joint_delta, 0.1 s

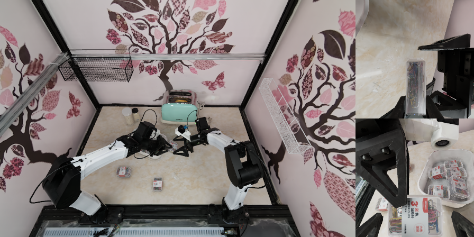R joints 16 102 63 -26 -66 -48, 303 -51 157, -9 92 -37, 97 0 -24, 93. L joints -37 91 62 -19 27 -66, 281 -15 170, 19 -73 -66, 19 -63 76, 24. Camera -117 -63 890, 64 0 -77, 0 -100 0

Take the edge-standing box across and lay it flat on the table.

R511492473551505539501 L500500500500500501484
